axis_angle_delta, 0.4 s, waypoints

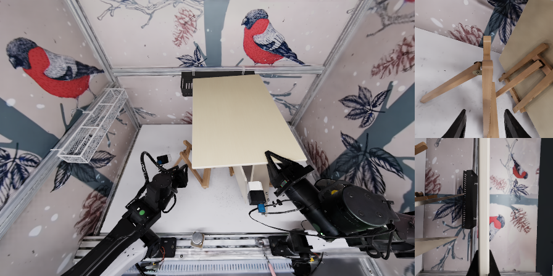R 164 -104 460, 91 42 -1, -1 3 100, 8. L 266 176 218, 90 -27 -35, -12 -91 41, 44. Camera -50 62 797, 64 0 -77, -1 -100 -1

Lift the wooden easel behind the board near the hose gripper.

right position: 0.1 0.0 0.2; rotation: 0.97 0.16 -0.21 0.9; gripper: 0.0
left position: 0.1 0.0 0.3; rotation: 0.34 -0.94 -0.01 1.6; gripper: 4.4
